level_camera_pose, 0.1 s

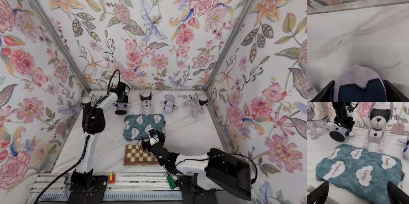R -24 680 296, -40 29 87, 90 -1 43, 96. L -288 753 652, -22 84 50, 97 21 8, 78. Camera 796, 0 77 64, 100 0 0
R494670324460529587590499543096 L428688413478584550597521508078

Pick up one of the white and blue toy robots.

R494670324460529587590499543097 L425674404486583553598519497036
